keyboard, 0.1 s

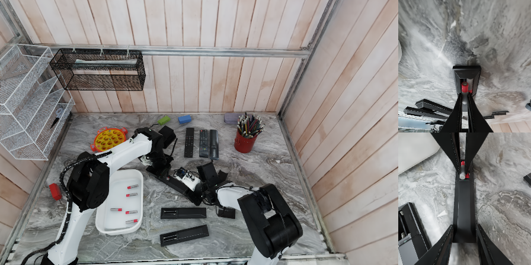R -18 856 401, -55 76 34, 53 0 85, 40. L -116 846 458, 17 98 -10, 54 0 84, 9. Camera 879, 3 77 64, 100 -3 0

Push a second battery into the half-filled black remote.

R> x13 L> x9
